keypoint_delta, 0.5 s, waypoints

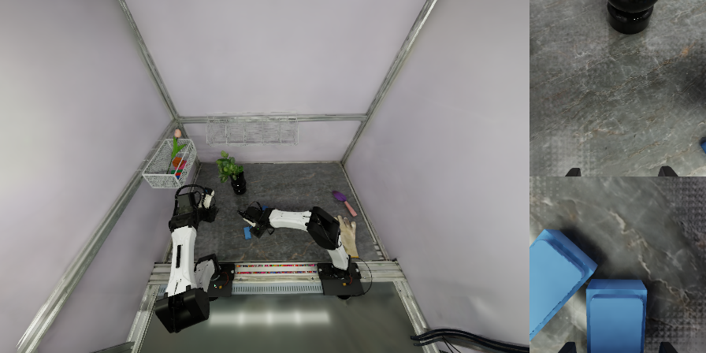R -44 875 324, -22 96 16, 56 -1 83, 52. L -266 706 362, 16 77 61, 97 -1 -25, 48. Camera 900, 0 78 63, 100 0 0

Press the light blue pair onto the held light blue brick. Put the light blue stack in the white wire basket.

R548491468425453544431455552 L562522531502517475490515481
